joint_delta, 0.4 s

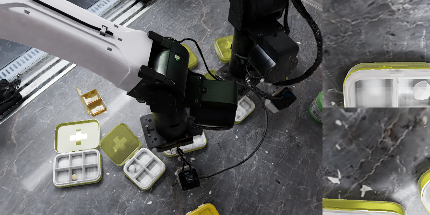R joints 34 127 98 -56 1 65, 371 -61 32, 8 3 -100, -53 -85 -6, 18. L joints -24 122 87 -45 -2 -18, 403 129 27, 17 -3 -98, -11 -99 2, 11. Camera 484 -221 569, -31 34 -89, 74 67 0

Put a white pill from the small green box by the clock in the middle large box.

R501426461527514476491 L501504496514484499506
